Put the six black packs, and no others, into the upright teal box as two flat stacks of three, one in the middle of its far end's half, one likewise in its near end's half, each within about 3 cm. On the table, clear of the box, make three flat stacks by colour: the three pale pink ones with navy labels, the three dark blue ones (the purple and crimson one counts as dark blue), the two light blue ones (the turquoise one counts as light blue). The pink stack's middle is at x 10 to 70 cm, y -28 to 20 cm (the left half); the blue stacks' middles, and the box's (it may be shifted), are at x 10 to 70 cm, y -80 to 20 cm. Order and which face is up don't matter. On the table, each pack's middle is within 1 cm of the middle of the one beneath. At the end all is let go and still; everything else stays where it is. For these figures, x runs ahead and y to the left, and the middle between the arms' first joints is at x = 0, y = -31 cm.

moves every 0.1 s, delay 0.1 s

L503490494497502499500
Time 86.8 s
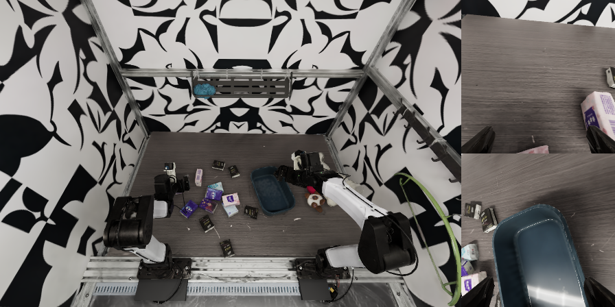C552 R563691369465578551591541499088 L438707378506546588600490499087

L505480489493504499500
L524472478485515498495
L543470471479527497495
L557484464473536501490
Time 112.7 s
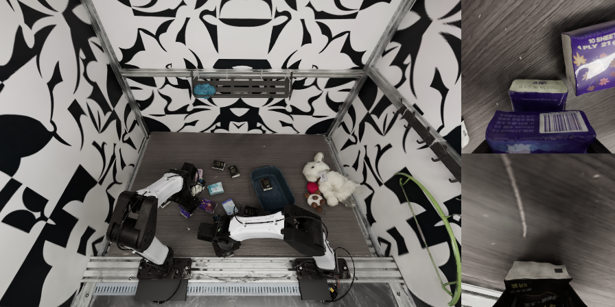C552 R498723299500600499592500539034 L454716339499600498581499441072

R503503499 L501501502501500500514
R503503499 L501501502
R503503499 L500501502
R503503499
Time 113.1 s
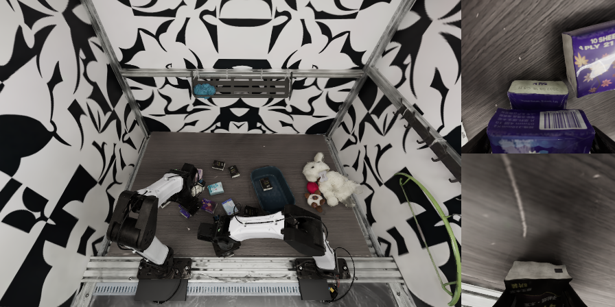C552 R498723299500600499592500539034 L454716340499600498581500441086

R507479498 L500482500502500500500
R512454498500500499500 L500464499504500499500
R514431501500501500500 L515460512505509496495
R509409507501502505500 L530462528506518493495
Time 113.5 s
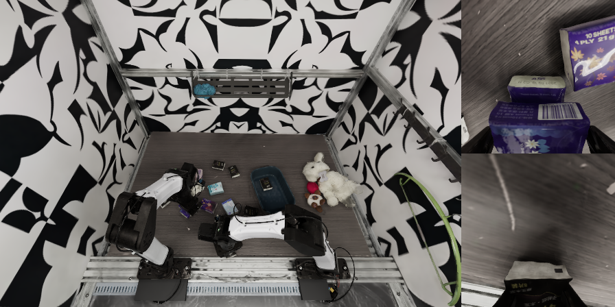C552 R502719298506600498592495539034 L455710340500600500581500441085

R517411525502503509500 L550479545507529490490
R533426540502504509500 L564494553508537487493
R555456554502505504500 L565503552507539486500
R565477558502504502500 L563502552508539485500
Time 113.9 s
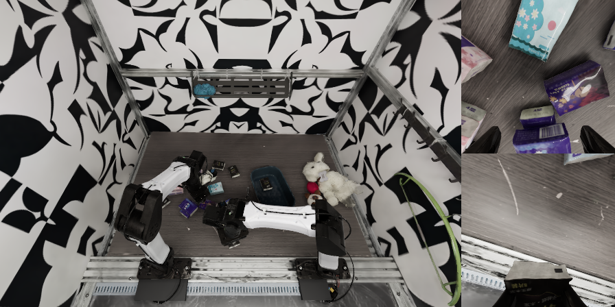C552 R508697309496600501594503534034 L470708355509599504559498419076

R568489556501502500500 L550498545508533487500
R565490555502500501500 L540496537508527489500
R561487556503499503500 L525494521506518492500
R560486556504498504500 L516493511504511495500
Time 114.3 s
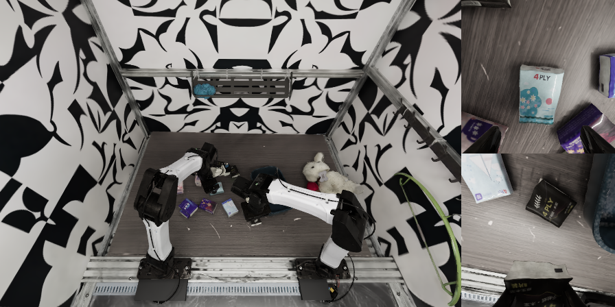C552 R529698326501600499596500527034 L481710367519598505538498407076

R557495554502497502500 L511493505502507496500
R555505552499497500500 L510493504502505496500
R542509540499496500500 L509494504501503496500
R529511531499495501500 L509495503501503497500
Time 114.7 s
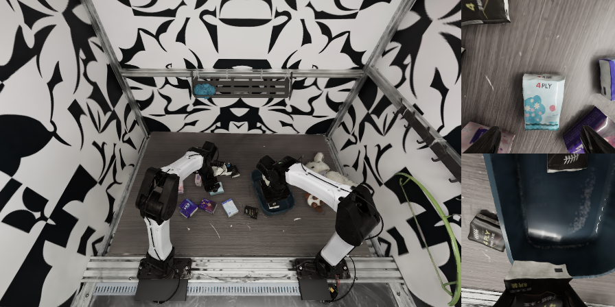C552 R549700343502600497598499522034 L482709368520598506532499405076

R512502519502495503500 L508495503501502497500
R500495511504495504500 L505497501
R496492507504497504500 L502499500
R496492505503499503500
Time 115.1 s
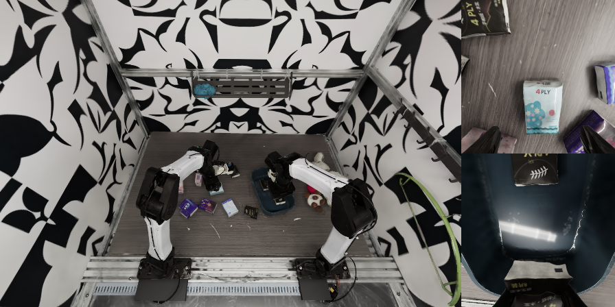C552 R555703349503600495597498525034 L484708369523597506530499405076

R497492504503500503500
R497492504503500503500
R497492504503500503500
R497492503503500503500
